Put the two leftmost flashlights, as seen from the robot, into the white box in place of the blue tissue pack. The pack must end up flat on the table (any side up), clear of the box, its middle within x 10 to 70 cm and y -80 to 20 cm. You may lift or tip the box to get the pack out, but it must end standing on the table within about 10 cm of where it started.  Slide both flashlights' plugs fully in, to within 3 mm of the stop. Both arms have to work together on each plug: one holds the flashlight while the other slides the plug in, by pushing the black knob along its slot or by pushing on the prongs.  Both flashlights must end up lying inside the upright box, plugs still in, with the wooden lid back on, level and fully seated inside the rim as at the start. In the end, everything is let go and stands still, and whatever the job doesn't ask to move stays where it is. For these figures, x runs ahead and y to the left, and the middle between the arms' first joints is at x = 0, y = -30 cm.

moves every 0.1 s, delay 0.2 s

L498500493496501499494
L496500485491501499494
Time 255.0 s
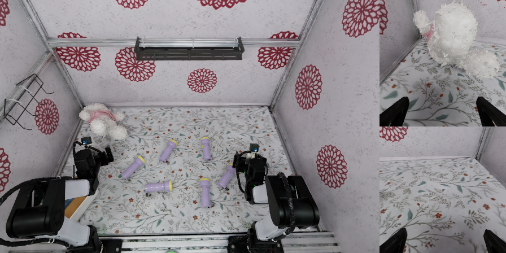C550 R568705379511534593599499488094 L392700382479537590597496524094

L490498467481502497481
L486496454472504496483
L485499443463506495474
L489506435457508494482
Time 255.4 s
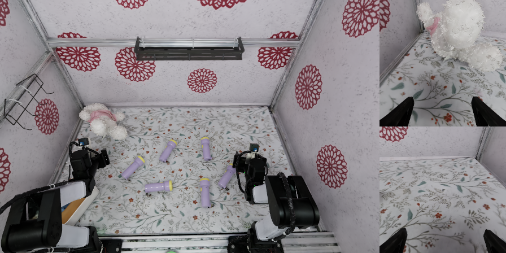C550 R568705379511534593599499488094 L388698374479548585597497526073

L494518426451510492474
L496524418448510490483
L498519416448510490474
L498513416450511489482
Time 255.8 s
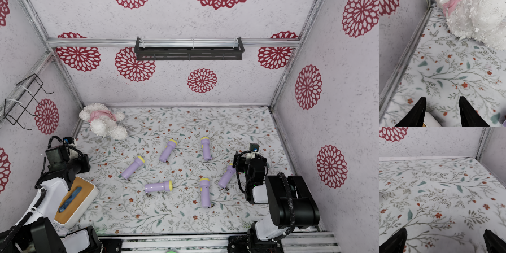C550 R568705379511534593599499488094 L380695358483576563597502525039

L499509418452511489478
L498505418453510489486
L501502432462510491486
L503499446470508493494
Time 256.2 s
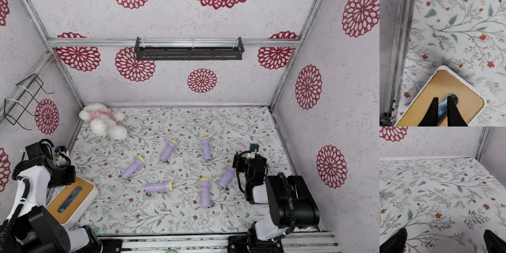C550 R568705379511534593599499488094 L375697337493597524598502519006

L505497464481507496500
L504495478489505497500
L503494487494503498500
L501494492496502499500
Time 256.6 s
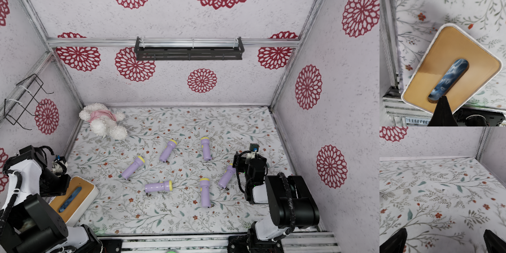C550 R568705379511534593599499488094 L376698326499600503599501513000

L501494494497501499500
L501495495497501499500
L501496496
L501498496
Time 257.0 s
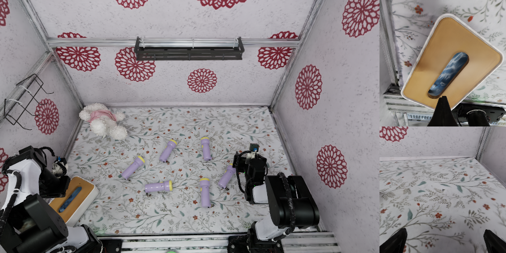C550 R568705379511534593599499488094 L376697325499600501599500512000

L501500497
hold
hold
hold
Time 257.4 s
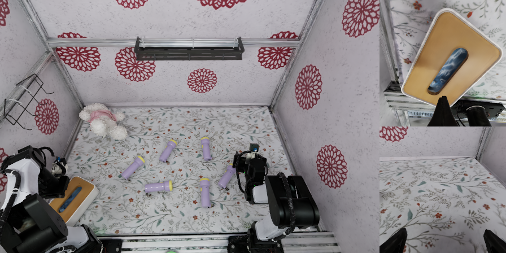C550 R568705379511534593599499488094 L376697324500600499599500511000

hold
L500502502500504500500
L500504502500508500500
L500509503501520500500
L501514505501531501500
L502520506501540501500
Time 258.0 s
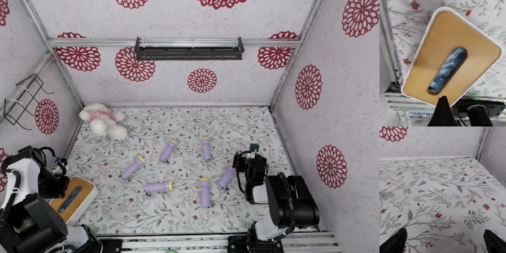C550 R568705379511534593599499488094 L376697324501600499600499505000

L503525505500546500500
L502526505500535500500
L502525505501523500500
L501524505501512501500
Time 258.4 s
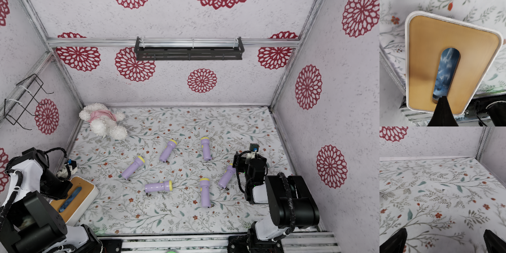C550 R568705379511534593599499488094 L376703325501600498595499468000

L501524504502507501500
L501518503501504501500
L501511503
L501506503
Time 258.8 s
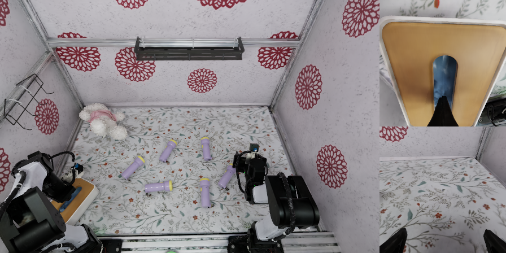C550 R568705379511534593599499488094 L376709325500600498592499460000

L502505502
L503505501
L504505500
L504505499
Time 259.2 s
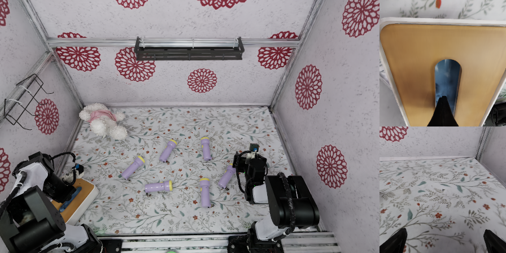C550 R568705379511534593599499488094 L376709326499600499591500459000

L503503499
hold
hold
hold
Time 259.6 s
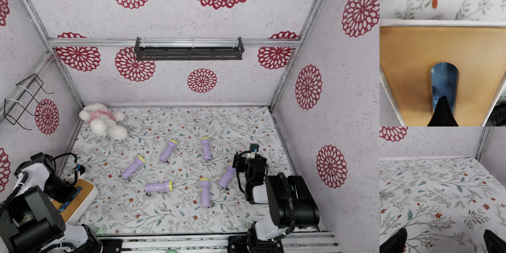C550 R568705379511534593599499488094 L376710326500600499591500458000

hold
L501500499500500499526
L501500499500500499526
L500500499500500499518
L500500499500500499509
L501500500500500499509
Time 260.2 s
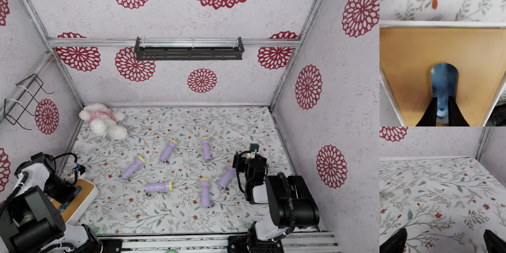C550 R568705379511534593599499488094 L376710326500600499591500458017

L501500500500500499508
L501487500500500499508
L501474500500500499509
L516467500500500500509
L531464500501500500509
L554474496501499500508
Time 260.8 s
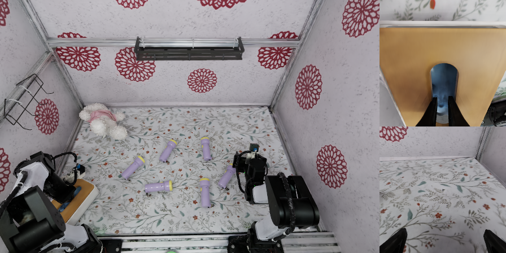C550 R568705379511534593599499488094 L377707326500600498591499458017

L568482494501496500508
L575490492500493499509
L576496489499490499509
L559508491499487499509
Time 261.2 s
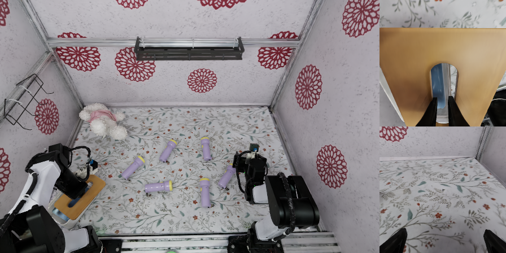C550 R568705379511534593599499488094 L398700327499600501586501448017

L544518494500485500508
L521534498501485500508
L508543504503487500509
L502543509504490500509
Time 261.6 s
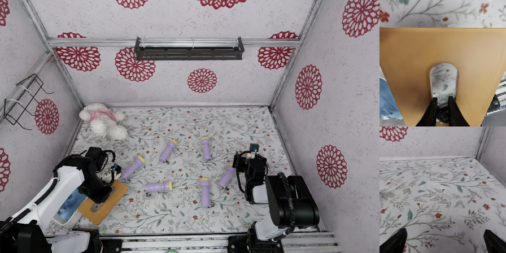C550 R568705379511534593599499488094 L415706323499600496587498451017

L501537514506493500509
L502527518508495500508
L501521518509496500508
L501511515508497500509
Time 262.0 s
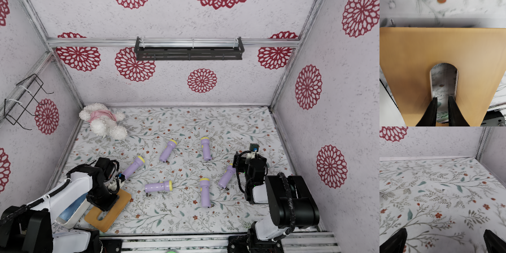C550 R568705379511534593599499488094 L415720321499600493589497455017

L500504513506497500509
L500500510505497500508
L500500508504497500508
L500500508503497500508
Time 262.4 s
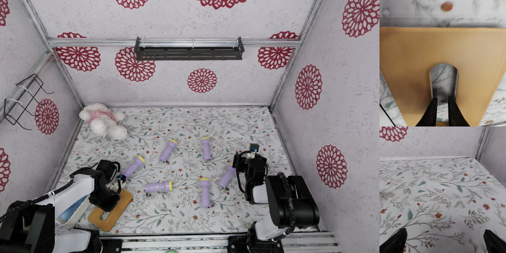C550 R568705379511534593599499488094 L415723322500600496590498456017

L500500508503497500508
L500500508504497500508
L500500508504497500508
L500500508504497500490
L500500508503497500490
L500500507503497500493
L500500505502498500500
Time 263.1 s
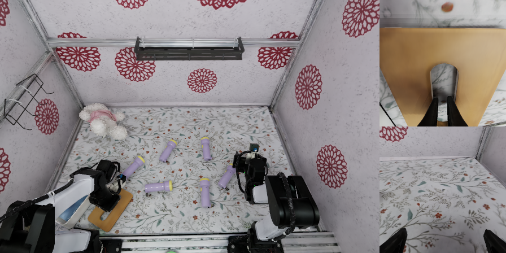C550 R568705379511534593599499488094 L415723324500600498590499456006

L499500503
L500500500500500500500
hold
hold
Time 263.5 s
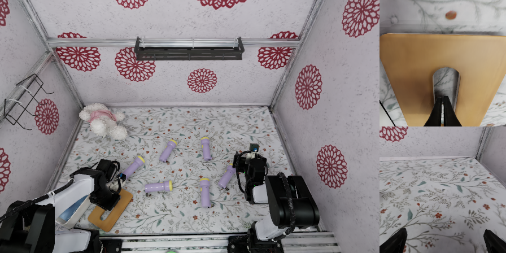C550 R568705379511534593599499488094 L415723324500600498590499457005

hold
L500491500
L500483500
L500461501500500500515
L500440502501500500515
L490436500500500500526
L480443493497500500518
L460468485493501501527
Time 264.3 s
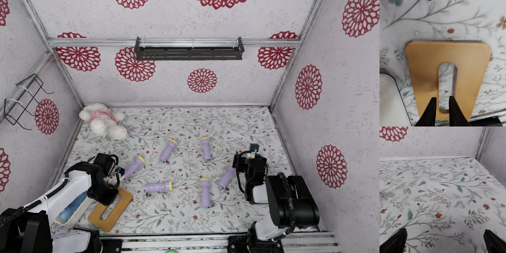C550 R568705379511534593599499488094 L416709329501600504591501458028

L448484485493504501518
L440494488494506501527
L439496494496509501519
L440496500499512501525
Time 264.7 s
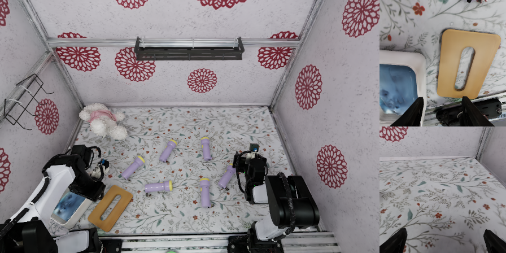C550 R568705379511534593599499488094 L400702326501600500594499467063

L441496503500512502516
L454495505501512502514
L467495505501512502506
L482494503501510502500
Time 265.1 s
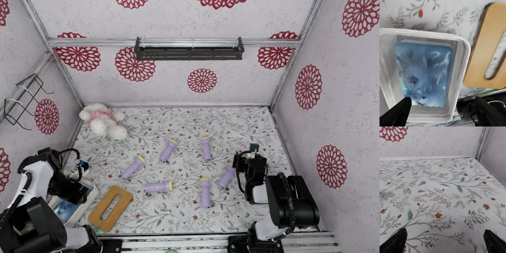C550 R568705379511534593599499488094 L381703325503600498594497466091

L491494502501508502500
L495494501500506502500
L496494501500504502500
L497494500500503502500
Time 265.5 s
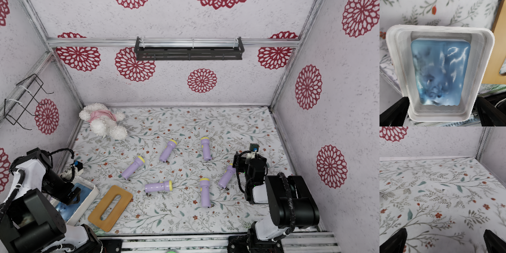C550 R568705379511534593599499488094 L378703326502600499592497460093

L497494500500503502500
L497494500
L499496499
L501498498
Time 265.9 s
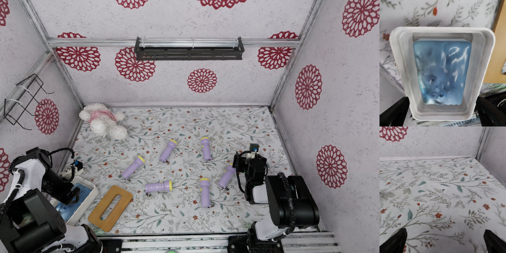C550 R568705379511534593599499488094 L377702327501600499591499458093

L502499497
L502499498
hold
hold
